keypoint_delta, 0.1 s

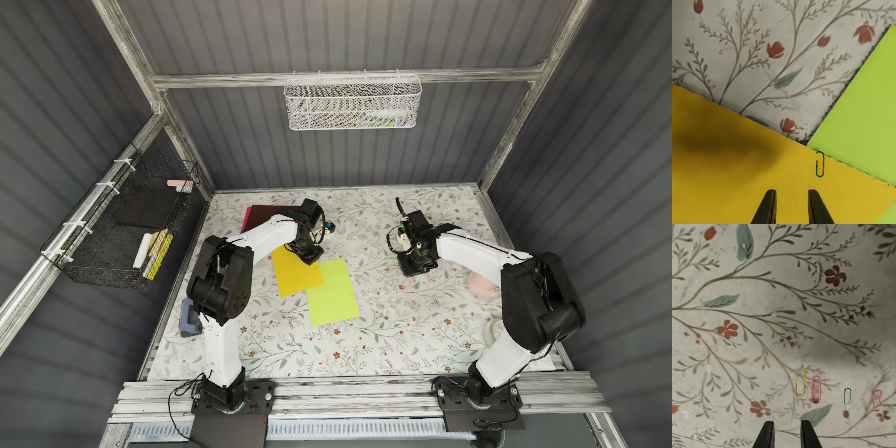R 208 759 407, -5 98 20, 97 0 25, 17. L -107 770 464, 9 98 16, 70 5 -72, 20. Camera 821, -2 79 62, 100 3 0

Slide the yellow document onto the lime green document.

R500500500504500501496500499 L504506492497501491503504484
